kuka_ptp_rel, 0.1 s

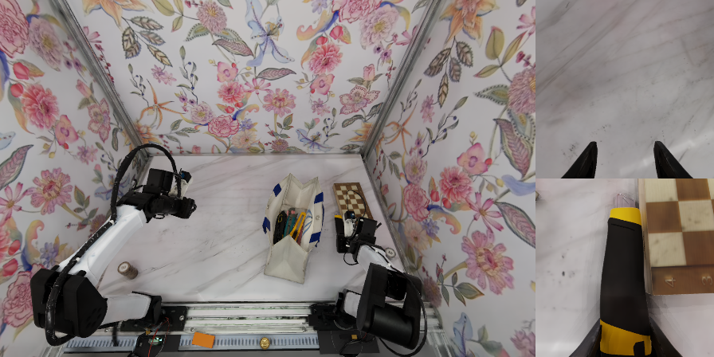R joints -20 71 22 -7 -11 -15, 265 -363 14, 57 0 -82, -1 -100 0, 39. L joints -12 76 62 -44 4 7, 327 228 168, 52 -18 -84, -33 -94 0, 53. Camera -138 -58 873, 64 -1 -77, -1 -100 0

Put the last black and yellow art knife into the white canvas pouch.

R: PTP_REL {A1 0.25, A2 -3.37, A3 2.65, A4 -6.29, A5 0.27, A6 0.09}
R: GRIP(0.0)
L: GRIP(52.9)
